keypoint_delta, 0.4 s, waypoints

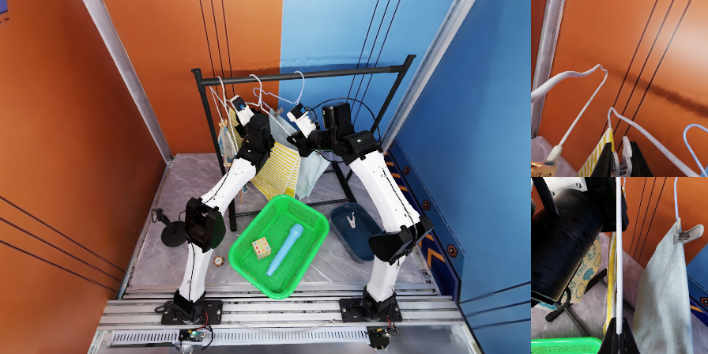R 83 475 563, -67 46 59, 63 -8 77, 3. L -97 442 682, -53 -13 83, 81 -36 46, 17. Camera 877, 0 77 64, 100 0 0

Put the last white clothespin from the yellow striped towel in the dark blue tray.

R499500499504500506499500498 L506502484489504493513494507
